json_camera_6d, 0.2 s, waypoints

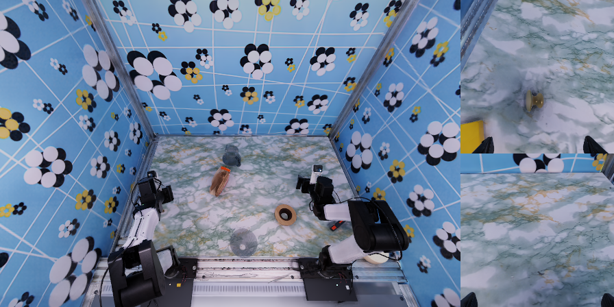R 395 122 944, 11 -43 89, 99 7 -9, 93. L -321 181 882, -15 -8 99, 96 -24 13, 69. Camera 895, 0 -62 -78
{"right": {"position": [0.395, 0.122, 0.944], "rotation": [0.020, -0.899, -0.437, 0.993, 0.067, -0.093], "gripper": 0.093}, "left": {"position": [-0.321, 0.181, 0.882], "rotation": [-0.229, -0.967, -0.110, 0.962, -0.243, 0.127], "gripper": 0.069}}

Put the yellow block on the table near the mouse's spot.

{"right": {"position": [0.395, 0.122, 0.944], "rotation": [0.020, -0.899, -0.437, 0.993, 0.067, -0.093], "gripper": 0.093}, "left": {"position": [-0.353, 0.227, 0.852], "rotation": [-0.331, -0.935, 0.126, 0.931, -0.302, 0.206], "gripper": 0.059}}
